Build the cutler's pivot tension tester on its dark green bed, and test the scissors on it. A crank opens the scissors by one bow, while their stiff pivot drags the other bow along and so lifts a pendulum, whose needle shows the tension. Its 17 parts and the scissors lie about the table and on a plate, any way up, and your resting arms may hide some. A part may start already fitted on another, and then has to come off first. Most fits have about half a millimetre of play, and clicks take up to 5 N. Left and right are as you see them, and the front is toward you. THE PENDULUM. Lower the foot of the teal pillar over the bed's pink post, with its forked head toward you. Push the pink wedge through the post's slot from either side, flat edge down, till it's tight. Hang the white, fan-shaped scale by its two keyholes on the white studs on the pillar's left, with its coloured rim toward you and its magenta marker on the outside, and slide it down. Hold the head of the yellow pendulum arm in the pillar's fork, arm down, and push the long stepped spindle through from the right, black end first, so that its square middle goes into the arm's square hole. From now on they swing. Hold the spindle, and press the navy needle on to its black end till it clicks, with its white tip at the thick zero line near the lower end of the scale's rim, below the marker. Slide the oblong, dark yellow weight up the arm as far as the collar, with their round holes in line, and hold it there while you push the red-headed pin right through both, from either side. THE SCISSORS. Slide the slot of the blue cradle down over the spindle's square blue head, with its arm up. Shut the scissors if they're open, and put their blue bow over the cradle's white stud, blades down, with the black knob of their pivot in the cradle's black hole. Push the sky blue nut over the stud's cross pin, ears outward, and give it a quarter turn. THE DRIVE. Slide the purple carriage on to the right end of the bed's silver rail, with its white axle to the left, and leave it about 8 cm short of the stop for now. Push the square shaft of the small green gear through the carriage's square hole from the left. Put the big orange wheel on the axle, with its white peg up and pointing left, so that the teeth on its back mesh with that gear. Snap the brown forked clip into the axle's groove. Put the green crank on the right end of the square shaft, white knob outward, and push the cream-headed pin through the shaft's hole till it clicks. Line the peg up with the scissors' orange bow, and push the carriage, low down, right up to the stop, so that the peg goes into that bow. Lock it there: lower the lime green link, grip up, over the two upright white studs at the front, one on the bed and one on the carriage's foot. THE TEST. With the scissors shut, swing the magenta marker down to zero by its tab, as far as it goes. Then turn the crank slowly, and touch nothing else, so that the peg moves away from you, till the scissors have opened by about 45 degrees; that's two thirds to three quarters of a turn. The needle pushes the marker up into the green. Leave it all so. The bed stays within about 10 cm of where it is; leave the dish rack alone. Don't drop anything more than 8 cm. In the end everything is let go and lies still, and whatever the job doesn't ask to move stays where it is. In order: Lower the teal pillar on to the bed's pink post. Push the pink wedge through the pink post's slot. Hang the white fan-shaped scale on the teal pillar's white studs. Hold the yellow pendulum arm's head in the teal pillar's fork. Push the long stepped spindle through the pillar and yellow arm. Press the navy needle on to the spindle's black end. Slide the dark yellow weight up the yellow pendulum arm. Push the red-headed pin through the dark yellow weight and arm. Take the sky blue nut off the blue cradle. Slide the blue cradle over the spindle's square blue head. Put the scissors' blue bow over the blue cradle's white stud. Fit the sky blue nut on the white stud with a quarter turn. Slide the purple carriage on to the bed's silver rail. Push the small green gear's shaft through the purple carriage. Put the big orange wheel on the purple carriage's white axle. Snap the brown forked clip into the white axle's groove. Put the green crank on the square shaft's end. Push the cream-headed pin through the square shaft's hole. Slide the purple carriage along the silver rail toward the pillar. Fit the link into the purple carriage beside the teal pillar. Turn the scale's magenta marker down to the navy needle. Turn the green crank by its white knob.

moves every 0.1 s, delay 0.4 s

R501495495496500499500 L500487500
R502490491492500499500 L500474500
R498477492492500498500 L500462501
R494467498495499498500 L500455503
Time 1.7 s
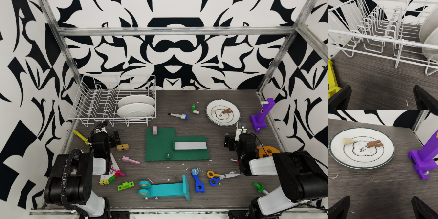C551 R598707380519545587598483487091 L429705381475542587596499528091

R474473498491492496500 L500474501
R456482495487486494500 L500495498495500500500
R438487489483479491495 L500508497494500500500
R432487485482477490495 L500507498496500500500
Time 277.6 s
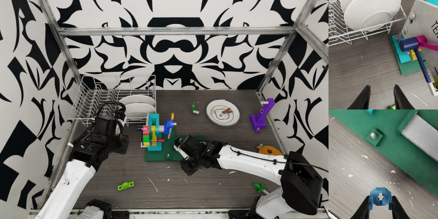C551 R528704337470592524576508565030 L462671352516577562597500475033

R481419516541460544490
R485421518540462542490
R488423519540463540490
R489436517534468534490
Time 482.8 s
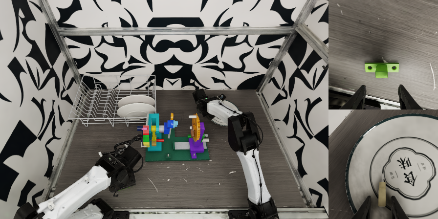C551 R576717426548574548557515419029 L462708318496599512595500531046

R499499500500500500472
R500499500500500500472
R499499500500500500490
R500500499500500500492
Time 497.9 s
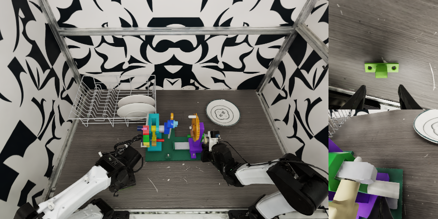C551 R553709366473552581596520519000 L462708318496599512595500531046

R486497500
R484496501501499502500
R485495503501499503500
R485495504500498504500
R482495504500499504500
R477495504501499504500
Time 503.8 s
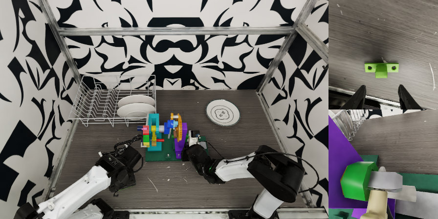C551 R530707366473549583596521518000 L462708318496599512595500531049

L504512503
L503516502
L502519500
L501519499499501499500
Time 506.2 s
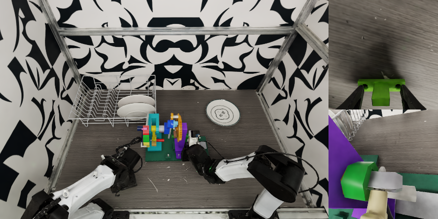C551 R530707366473549583596521518000 L461719320497599510595500530044

L500499500500499500488
hold
hold
hold
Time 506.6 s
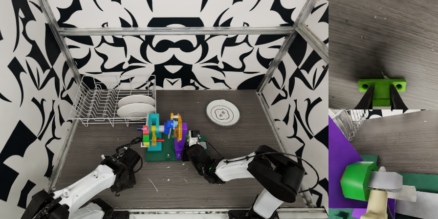C551 R530707366473549583596521518000 L461719320497600509595500530022

hold
R511503493498500498500 L498493498
R522505485495500496500 L497486496499498501490
R523500475497500496514 L502483499500495501490
R523493469500501495507 L508482504502492500490
R515496463503501493508 L513486506503488500490
R513502460505501491500 L514491505503486501490
R506507454507500489512 L515494505503484501490
R501505452510499490510 L515495506504483502490
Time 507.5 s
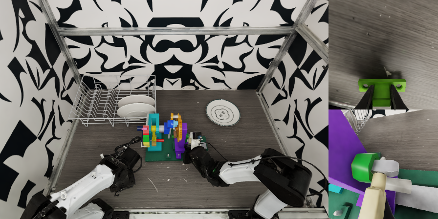C551 R530705362468548582594525523006 L461716319497600508594501533022

R487500449514496492515 L515495506504483502490
R479498448516494494511 L516495507505484502490
R474503451516494494515 L516496508505484501490
R471507456516494493510 L517496508505484501490
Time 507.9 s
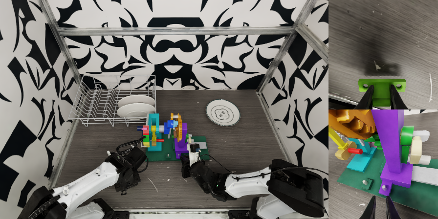C551 R524703345458544579591522536017 L466714319496600508590500543022

R471505466516496495513 L518496509506484501490
R472504472515497496508 L519496509506485501490
R480506481513499496500 L519498510506486500490
R485508486511501496500 L519499511506488500490
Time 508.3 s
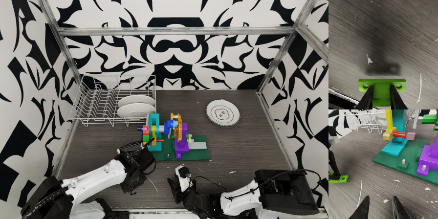C551 R510704321442536574581516556036 L471714319493599508584501555022

R491511491510502495500 L512506508505493501490
R494514493509503493500 L506511506503497501490
R502512501507505493500 L501509505503499501490
R507509509506506493500 L499507503503500502490
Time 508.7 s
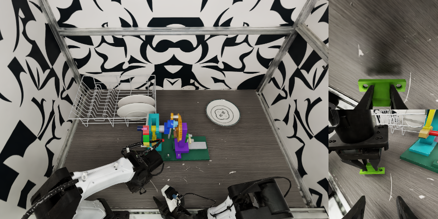C551 R497706307432528568573511568045 L477714320492599508576501565022

R512507515506508493500 L497504502502500502490
R513508516506508492500 L497503502502500502490
R513510516505508491500 L496503501502501503490
R513510515505508491500 L496503501502501503490
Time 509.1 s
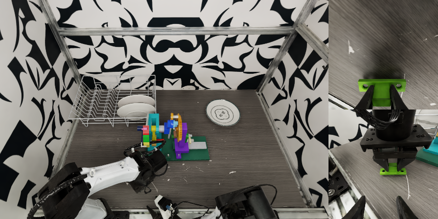C551 R491708300428524565569509572045 L480716321492599509573500568022

R512510514505507492500 L496502501
R510509510504505493500 L498501501
R507507508502503495500
R504505505501502496500
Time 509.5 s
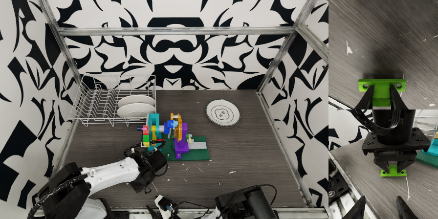C551 R492708301430524567570508571045 L480717321491599510573499568022

R502503503
hold
hold
R499498499
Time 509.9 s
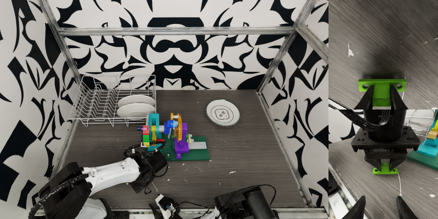C551 R494710303434525571573502568045 L479717321490599511573500568022

R499498499
R499498499
R499498499
R499498499
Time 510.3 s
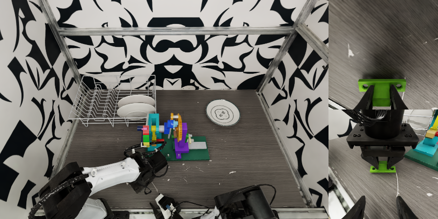C551 R495710303435526571574500567045 L479717322490599512573500568022

R499498499
R499498499
R499498499
R499498499
R499498499
R499498499
R499498499
R499498499 L500503499498500499490
R499498499 L500506499497500497490
R499498499 L501507499497501497490
R499498499 L501505499497501497490
L503503499498501497490
L502501500
L502501499
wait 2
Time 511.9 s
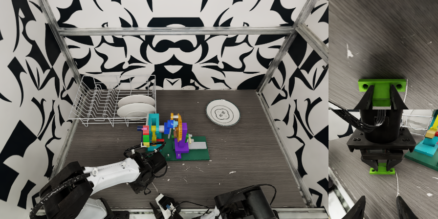C551 R495710303435526571574500567045 L479719321491599510574500568022

L500500500500500500490
L499499501
L499499501501500501523
L499499501501500501523
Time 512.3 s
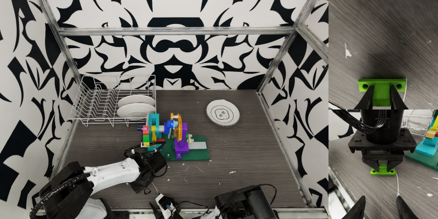C551 R494710303435526571574501567045 L480719321492599510574500568022

L499499501501500501517
hold
hold
hold
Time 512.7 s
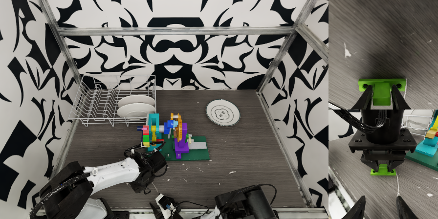C551 R494710303435526571574501567045 L480719321492599509574500567035

hold
hold
hold
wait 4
L497488494498500502500
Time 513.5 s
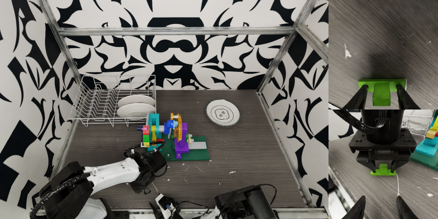C551 R494710303435526571574501567045 L479719321491599510574500567043

R499499499 L493476489497500504500
L497464491497502502500
L502458495499504499500
L504453502501509493493
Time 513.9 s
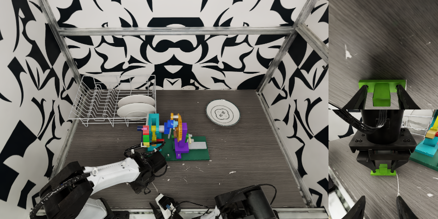C551 R494710303435526571574501567045 L479719321491599510574500567043

L505450506503514488493
L504448509504516486491
L505448511505516485494
L506450511505517487493
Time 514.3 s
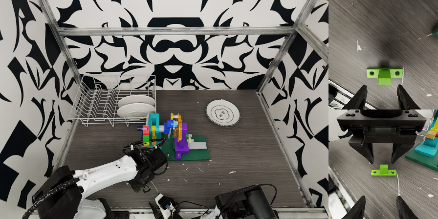C551 R494710303435526571574501567045 L480707321492599511576499565041

L506452510505517488495
L507449511506518489494
L508447512507519489495
L509445513508520490493
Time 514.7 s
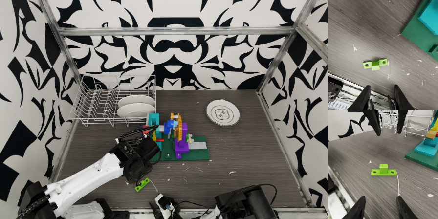C551 R494710303435526571574501567045 L480692325505598518581485557032

L508444513508521490495
R497501505 L508444514509522492493
R493502510 L509444516509523494495
R488503513 L510446517509527496492
